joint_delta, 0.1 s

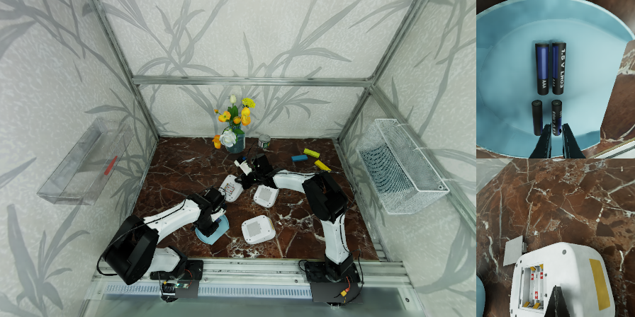R joints 36 122 78 0 -29 4, 388 74 66, 23 75 -61, 75 -54 -38, 0. L joints -33 76 38 -51 -1 8, 154 199 34, 0 0 -100, -67 -74 0, 12. Camera -131 60 892, 62 1 -78, 1 -100 0

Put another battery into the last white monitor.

R500503498488508499500 L500516471537499502500
